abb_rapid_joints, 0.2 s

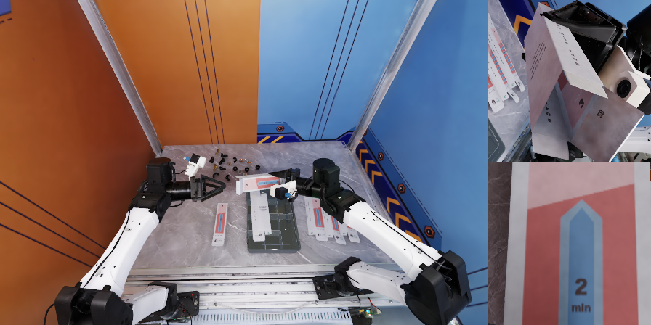R joints 21 63 47 -2 -35 -68, 295 -87 279, 52 81 -26, 57 -11 81, 48. L joints -11 70 60 -19 72 -35, 253 90 324, 8 -98 -16, -44 -18 88, 79. Camera -123 35 847, 67 -4 -74, -10 -99 -3
T_ROB_R: MoveAbsJ [20.8,63.1,47.4,-2.1,-34.9,-67.7], vmax, fine, tool0;
T_ROB_R: g_MoveTo 47.8;
T_ROB_L: MoveAbsJ [-11.3,70.0,60.0,-18.7,72.1,-34.8], vmax, fine, tool0;
T_ROB_L: g_MoveTo 78.5;

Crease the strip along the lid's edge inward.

T_ROB_R: MoveAbsJ [20.7,63.8,48.7,-2.4,-34.4,-70.1], vmax, fine, tool0;
T_ROB_R: g_MoveTo 36.5;
T_ROB_L: MoveAbsJ [-10.2,68.6,59.7,-16.9,72.1,-73.8], vmax, fine, tool0;
T_ROB_L: g_MoveTo 78.7;
